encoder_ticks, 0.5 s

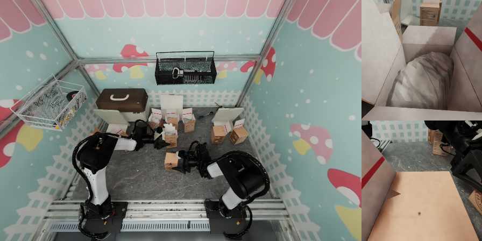R joints 26 97 20 47 -52 -23, 227 -43 61, 11 94 -32, 99 -12 -2, 69. L joints -21 119 57 30 54 25, 384 13 58, 18 -93 -33, -98 -20 3, 70. Camera -55 -76 795, 63 0 -77, 0 -100 0
2338,3149,2278,2585,1453,1789,69,1808,3407,2699,2390,2662,2337,70

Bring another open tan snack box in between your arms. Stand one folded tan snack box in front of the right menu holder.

2339,3036,2301,2446,1456,1786,63,1808,3356,2711,2329,2663,2337,60
